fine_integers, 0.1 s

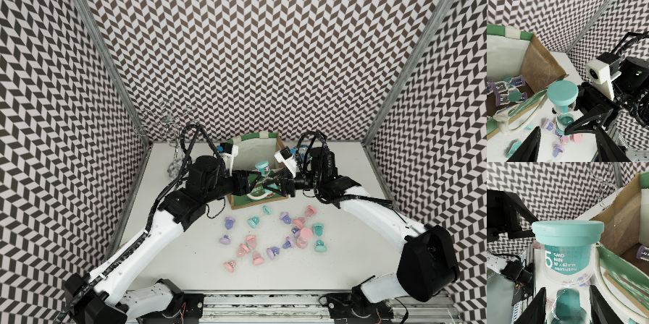R 310 -10 259, 13 95 -28, 84 -26 -48, 38. L 296 45 321, 57 -75 -34, -49 -64 59, 56. Camera -112 62 883, 63 1 -77, 0 -100 -1
30952,-1007,25942,-17397,-8564,-8115,3801,29575,4505,32089,20447,-2436,10114,5599

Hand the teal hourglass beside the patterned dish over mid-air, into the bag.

30674,-749,27605,-16814,-8924,-8545,1825,29661,4522,32706,20275,-2413,10428,5632
